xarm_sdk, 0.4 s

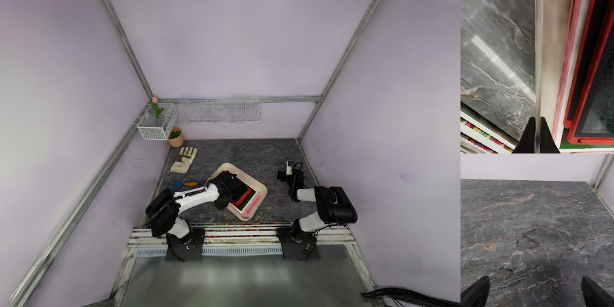R 378 -323 79, 90 -5 -43, -4 -100 4, 92. L 158 103 69, 9 1 -100, 78 -63 6, 2. Camera -110 62 879, 63 -1 -78, -1 -100 0
right.set_servo_cartesian([377.7, -323.0, 78.5, 175.1, -64.3, 2.0])
right.set_gripper_position(850)
left.set_servo_cartesian([158.4, 102.8, 68.6, 176.4, -3.4, 51.3])
left.set_gripper_position(22)

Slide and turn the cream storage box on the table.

right.set_servo_cartesian([377.7, -323.0, 78.6, 175.1, -64.4, 2.0])
left.set_servo_cartesian([155.9, 112.6, 69.6, 176.9, -4.2, 56.9])
left.set_gripper_position(0)
